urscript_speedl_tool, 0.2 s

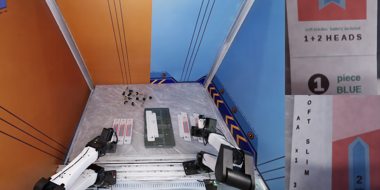R 385 836 391, 6 83 56, 99 1 -13, 76. L -236 824 277, 2 94 34, 100 0 -5, 23. Camera 847, -2 74 67, 100 3 0

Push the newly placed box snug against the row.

speedl(in_tool([-0.019, 0.000, -0.030, -0.01, -0.05, 0.00]), a=5) # right
rq_move(124) # right
speedl(in_tool([-0.011, -0.002, -0.073, 0.00, 0.01, 0.00]), a=5) # left
rq_move(198) # left
